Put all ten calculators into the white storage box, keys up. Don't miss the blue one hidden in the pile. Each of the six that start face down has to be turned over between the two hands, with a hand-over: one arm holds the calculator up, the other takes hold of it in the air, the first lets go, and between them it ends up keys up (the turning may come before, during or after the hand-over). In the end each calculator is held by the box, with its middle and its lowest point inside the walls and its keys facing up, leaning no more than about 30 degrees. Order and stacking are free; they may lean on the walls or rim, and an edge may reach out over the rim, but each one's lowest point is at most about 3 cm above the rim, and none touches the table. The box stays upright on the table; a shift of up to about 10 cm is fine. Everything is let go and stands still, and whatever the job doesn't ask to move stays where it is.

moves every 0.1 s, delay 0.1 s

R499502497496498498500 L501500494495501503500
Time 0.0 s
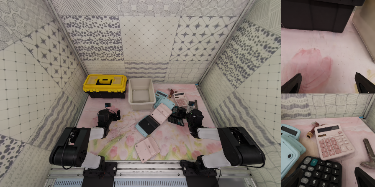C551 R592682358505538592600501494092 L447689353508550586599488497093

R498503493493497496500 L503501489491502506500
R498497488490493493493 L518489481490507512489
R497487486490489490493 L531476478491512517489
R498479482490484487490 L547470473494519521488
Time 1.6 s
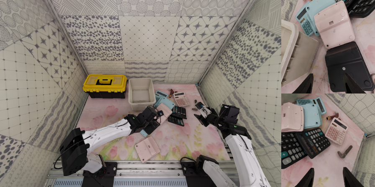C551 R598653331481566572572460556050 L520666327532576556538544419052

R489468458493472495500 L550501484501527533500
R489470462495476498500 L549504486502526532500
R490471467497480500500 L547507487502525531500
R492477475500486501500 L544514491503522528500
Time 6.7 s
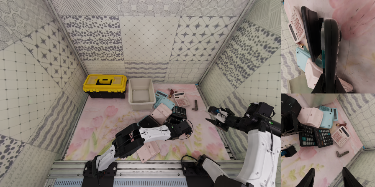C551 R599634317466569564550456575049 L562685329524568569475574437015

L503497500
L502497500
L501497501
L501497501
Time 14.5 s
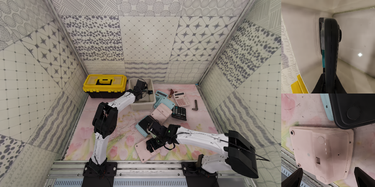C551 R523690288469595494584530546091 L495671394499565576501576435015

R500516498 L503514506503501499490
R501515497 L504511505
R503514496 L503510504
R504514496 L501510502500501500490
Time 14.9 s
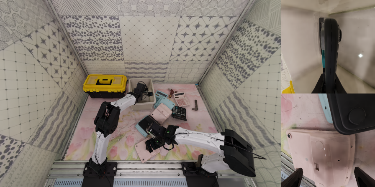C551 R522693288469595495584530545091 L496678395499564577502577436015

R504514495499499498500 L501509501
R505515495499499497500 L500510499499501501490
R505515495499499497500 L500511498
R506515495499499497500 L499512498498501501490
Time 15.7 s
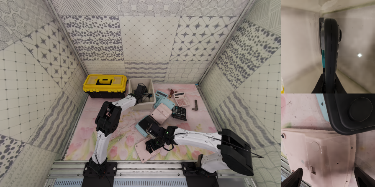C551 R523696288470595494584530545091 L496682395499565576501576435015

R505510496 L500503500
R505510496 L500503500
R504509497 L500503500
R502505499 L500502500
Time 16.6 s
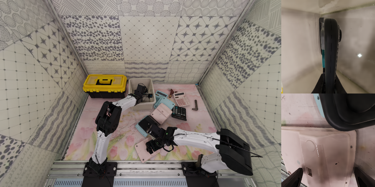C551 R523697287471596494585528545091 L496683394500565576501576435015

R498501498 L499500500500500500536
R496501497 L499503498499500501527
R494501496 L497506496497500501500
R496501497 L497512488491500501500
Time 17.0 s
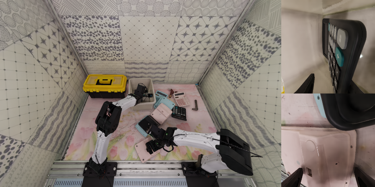C551 R523698287472596495585527545091 L497683395500564576501576436049

R497501498 L497518480485499501500
R498501499498499501491 L497524473481499501500
R499502499498499501491 L498525470479499501500
R500502500498499501486 L500524472478500501500
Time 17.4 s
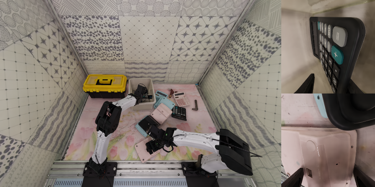C551 R523698287472596496585527545085 L496687391500572570500570428049

R503502501498499500490 L501523473477500500500
R504502500498499500476 L501521477479500500500
R505503500499499499479 L500520480480499500500
R505503499499499499480 L498507483485499501500
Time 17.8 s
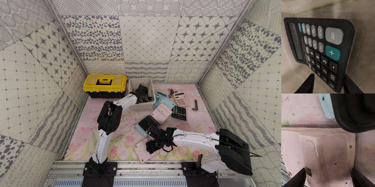C551 R522697287470595495585529545078 L496691387500581559500559419049

R505503499499499499480 L496495487490498501500
R505503499 L495483487493498501500
R505503499 L495477489495498501500
R505503499 L496474490496499501500
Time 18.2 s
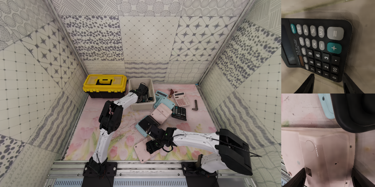C551 R522697287470595494584529545077 L497692384499586551500551414049

R505503499 L496474490496499501500
R505503499 L496477490497499500500
R505503499 L497477491
R505503499 L498478492
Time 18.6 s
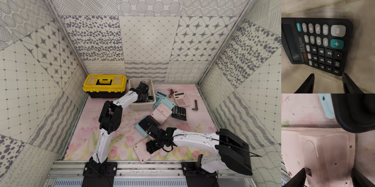C551 R522697287470595494584529545077 L496689384498587549499549413049

R505503499 L499474494500499499500
R505503499 L500472495
R505503499 L500474494501499498500
R505503499 L500472495
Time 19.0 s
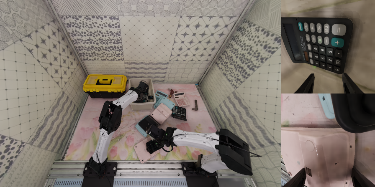C551 R522697287470595494584529545077 L496688384498587549499549413049

R505503499 L500473495
R505503499 L500475495
R505503499 L499477494
R505503499 L499478493
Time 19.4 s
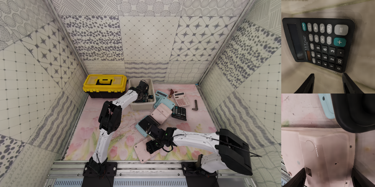C551 R522697287470595494584529545077 L497686384498587550499550413049

R505503499 L499478493
R505503499 L499478494
R505503499 L500480495
R505503499 L501487496
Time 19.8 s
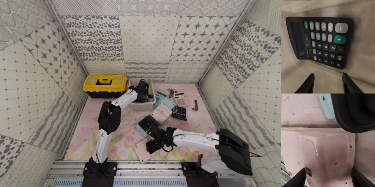C551 R522697287470595494584529545077 L496683384499587550500550413049

R505503499 L500497496
R505503499 L500505497
R505503499 L500507498
R505503499 L500506500
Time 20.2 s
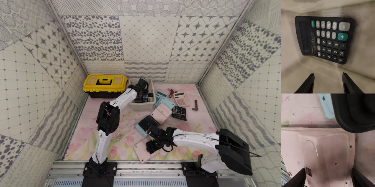C551 R522697287470595494584529545077 L496679383499586550501550414049

R505503499 L500505501
R505503499 L500505501
R505503499 L501505500
R505503499 L501505500
R505503499 L500505501
R505503499 L500505501
R505503499 L500504501
R505503499 L501504500
R505503499 L500504500
R505503499 L500504501
R505503499 L500504501
R505503499 L500504500
R505503499
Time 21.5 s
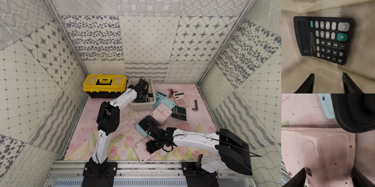C551 R522697287470595494584529545077 L496680383499587550501550413050

R505503499
R505503499
R510494497499499496490 L500492491495501498500
R515485495498498494490 L501485482490502497500
R518472498503493494490 L508462470485503488500
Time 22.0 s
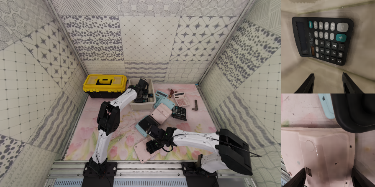C551 R522697287471595494584529545077 L496680382500588548501548412050

R520459502507488494490 L515442461482504481500
R526448512518477495490 L520433448478504473500
R530441521526468496490 L521429437475505468500
R539442526531463493490 L519436425471505467500
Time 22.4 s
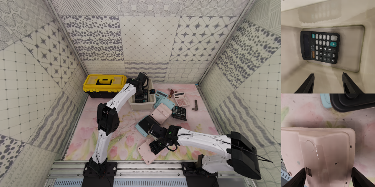C551 R529689287478598497579519559077 L503666375519591536504536407050

R545446528533462489490 L519438418469506467500
R547450528534461485490 L520444412467508470500
R546450528534462483490 L520449410466509472500
R544449529535463480490 L521459413467510476500
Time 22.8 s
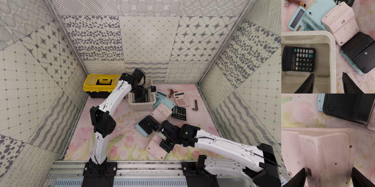C551 R542675294483597520552492585077 L509652355546588509505507400050

R542447530536464479490 L522467415469511479500
R539446530537466477490 L519484432476510486500
R537445531538468475490 L518496448482509491500
R530444532539470474490 L510496469489505494500
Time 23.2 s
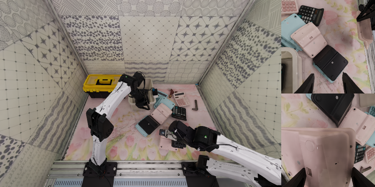C551 R554663301489589545514457589077 L516647336560578482495481402050

R525443533541473473490 L504491482494502496500
R511444536543477475490 L501486488497501496500
R500446538546479478490 L499486490498500496500
R479456540544484483490 L499487491498500497500
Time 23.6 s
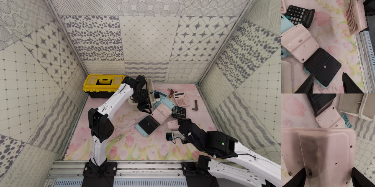C551 R561651308491573568480432570077 L518649332560576475491475403050

R462461540543486489490 L499487491498500497500
R449467539539490495490 L498488491
R444471538536493499490 L498489492
R448474535532497497490 L498493494
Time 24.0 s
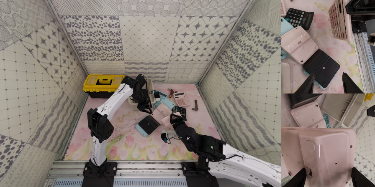C551 R551650319487546588450421534077 L519647331562574475491475404050

R454474533530499496490 L498499497
R470472526524502497490 L499503499
R483472520519504497490 L500504501
R494470512514505502490 L500504501
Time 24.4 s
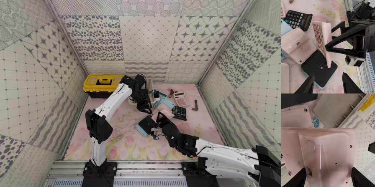C551 R538655327488532594434426517077 L518645329563573474490474404050

R498472507511504504490 L500503501
R500473504509504507490 L500503501
R500476503507503507490 L500503501
R500479502506503507490 L500503501
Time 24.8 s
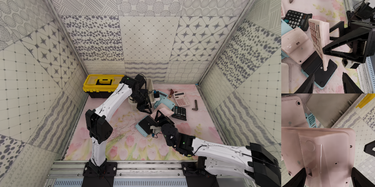C551 R537653329490527596432428513077 L518645329563573474490474404050

R499481502505502507490 L500503501
R499482501505502507490 L500502502
R499485501503501506490 L500502502
R499488501502501504490 L500502502
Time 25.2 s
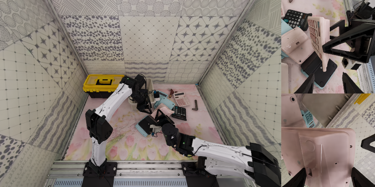C551 R537651329491523597434425512077 L518645329563573474490474404050

R499491501501500503490 L500502502
R499493500 L500502502
R499495500 L500502502
R499498500 L500502502
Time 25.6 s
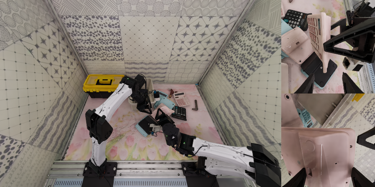C551 R537648330491521597436424511077 L518645329563573474490474404050

L500502502
L500501501
R499502500
R499502500
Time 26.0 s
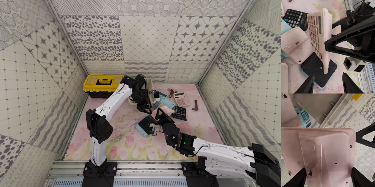C551 R537647330491521597437423511077 L518646329563573474491473404050

R499502500
R499502500
R499502500
R499502500
R499502500
R499502500
R499502500
hold
L508501503501499498500
L515502506502499496500
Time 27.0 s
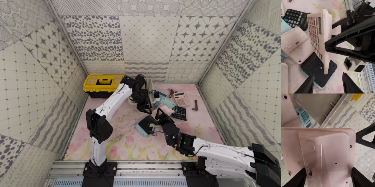C551 R537648330491521597437423511077 L518646329563573474491473404050

L515502505502499496500
L515507501
L514511496
L514512494
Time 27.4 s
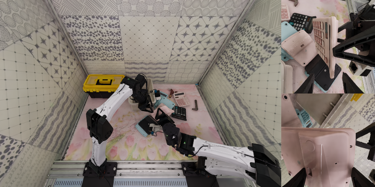C551 R537648330491521597437423511077 L520646332565573477492477403050

L511506495
L509503495
L508503494500501499500
L507504491499501500500
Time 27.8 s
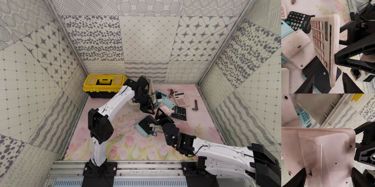C551 R537648330491521597437423511077 L523650331565573476492475403050

L507503490
L506503491499501500500
L504500493499501500460
L503496495501501499460
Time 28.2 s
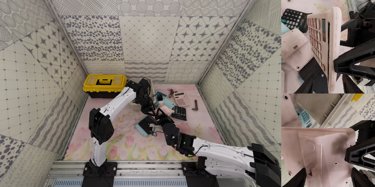C551 R537648330491522597437423511077 L524653329564573474492473404050

L502496496501501499469
L503496498502500499487
L503496499502500499488
L502496499502500499488
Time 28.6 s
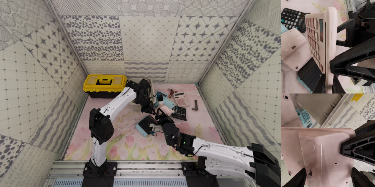C551 R537648330491522597437423511077 L525653328563573473491472404013

L502496499
L502496499
L502496499
L502496499
L502497499
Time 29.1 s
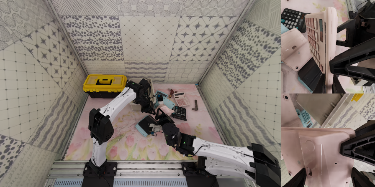C551 R537648330491522597437423511077 L525653328563573474491473404013

L502497499
L502497499
L502498499
L502498499
L501498499
L501498499
L501498499
L501498499
L501498499
L501498499
L501498499
L501498499
L501498499
L501498499
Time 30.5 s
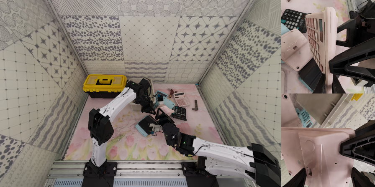C551 R537648330491521597437423511077 L525652328563573475492474404013

L501498499
L501498499
L501498499
L501498499
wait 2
R502502500500501499515
R504503500500502499515
R505504487498501499513
R506505476497501499500 L496500502
